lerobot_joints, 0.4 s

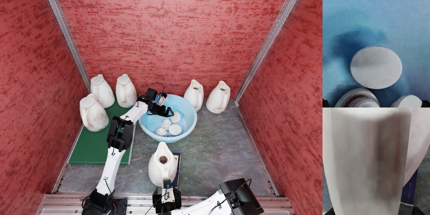R joints 105 111 76 -71 54 108, 55 21 110, 83 5 -56, 8 -100 2, 67. L joints -21 141 123 -37 38 -3, 514 -11 101, 19 -74 -65, -59 -62 53, 89. Camera -125 66 867, 67 -3 -74, -2 -100 3
{"right_j1.pos": 104.9, "right_j2.pos": 110.9, "right_j3.pos": 75.6, "right_j4.pos": -70.9, "right_j5.pos": 54.0, "right_j6.pos": 108.4, "right_grip.pos": 75, "left_j1.pos": -20.8, "left_j2.pos": 140.7, "left_j3.pos": 122.9, "left_j4.pos": -37.1, "left_j5.pos": 38.4, "left_j6.pos": -2.5, "left_grip.pos": 99}

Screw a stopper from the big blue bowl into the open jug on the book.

{"right_j1.pos": 103.7, "right_j2.pos": 111.1, "right_j3.pos": 76.7, "right_j4.pos": -71.1, "right_j5.pos": 53.7, "right_j6.pos": 107.9, "right_grip.pos": 76, "left_j1.pos": -21.5, "left_j2.pos": 144.1, "left_j3.pos": 125.1, "left_j4.pos": -36.0, "left_j5.pos": 38.9, "left_j6.pos": -2.6, "left_grip.pos": 100}
